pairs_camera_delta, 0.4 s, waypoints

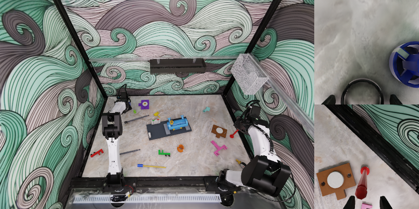R 543 150 812, 38 26 89, 70 54 -46, 30. L -290 50 1123, -27 24 93, 82 -46 35, 66. Camera 905, -2 -64 -77

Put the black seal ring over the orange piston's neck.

R: rotation rx=+0.0 ry=+0.0 rz=-0.1 grip=+1 | L: position x=+0 y=+0 z=+1 rotation rx=+0.0 ry=+0.0 rz=+0.1 grip=-5
